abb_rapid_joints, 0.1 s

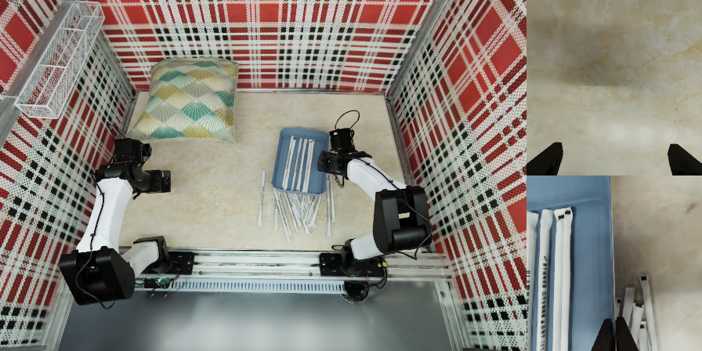R joints 11 82 46 -23 0 21, 338 -244 73, 50 9 -86, -15 -97 -19, 2. L joints 9 59 47 -57 2 3, 223 331 126, 36 2 -93, 8 -100 0, 86. Camera -186 -32 944, 48 1 -88, 1 -100 -1
T_ROB_R: MoveAbsJ [10.6,82.0,45.7,-22.8,0.2,21.2], vmax, fine, tool0;
T_ROB_R: g_MoveTo 1.8;
T_ROB_L: MoveAbsJ [8.7,58.8,46.9,-57.1,2.2,2.9], vmax, fine, tool0;
T_ROB_L: g_MoveTo 86.4;

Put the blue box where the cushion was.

T_ROB_R: MoveAbsJ [3.1,88.9,51.3,-21.6,-7.3,12.3], vmax, fine, tool0;
T_ROB_R: g_MoveTo 0.0;
T_ROB_L: g_MoveTo 87.0;
